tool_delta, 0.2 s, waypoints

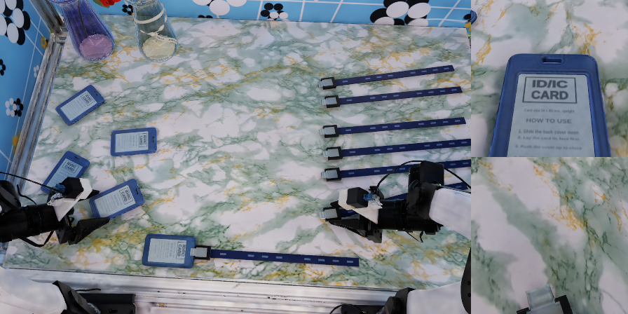R 205 811 212, -83 53 17, 20 0 98, 35. L -307 813 228, 75 56 36, 47 -6 -88, 68. Camera 852, -1 92 39, 100 1 0

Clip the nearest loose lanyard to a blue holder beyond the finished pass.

R515471517496502503479 L541501493497512507485
